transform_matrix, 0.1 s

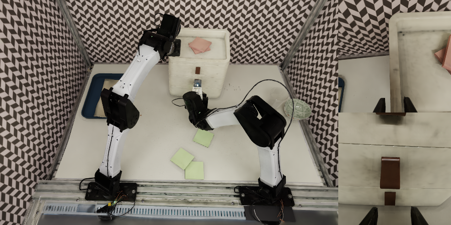R 442 -46 93, 94 -9 -32, -8 -100 4, 41. L 535 82 285, 76 -6 -64, -9 -100 0, 24. Camera -198 47 859, 57 4 -82, 3 -100 -2
right matrix: 0.323 -0.082 0.943 0.442 0.015 -0.996 -0.092 -0.046 0.946 0.044 -0.320 0.093; gripper: 0.041
left matrix: 0.638 -0.087 0.765 0.535 -0.059 -0.996 -0.065 0.082 0.768 -0.004 -0.641 0.285; gripper: 0.024

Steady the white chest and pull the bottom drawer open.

right matrix: 0.272 -0.083 0.959 0.426 -0.035 -0.996 -0.076 -0.039 0.962 -0.013 -0.274 0.089; gripper: 0.040
